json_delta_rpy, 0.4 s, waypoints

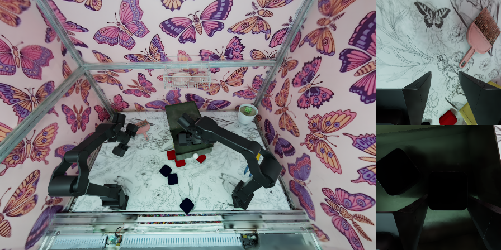R 265 -93 175, 38 0 -92, 7 -100 3, 53. L 307 298 107, 32 -1 -95, 87 -38 30, 45. Camera -133 -50 799, 63 0 -77, -1 -100 -1

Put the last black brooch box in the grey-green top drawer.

{"right": {"position": {"x": 0.2, "y": -1.8, "z": -2.8}, "grip": 0.74}, "left": {"position": {"x": 0.1, "y": 0.0, "z": 0.0}, "rotation": {"roll": 0.0, "pitch": 0.0, "yaw": 0.1}}}
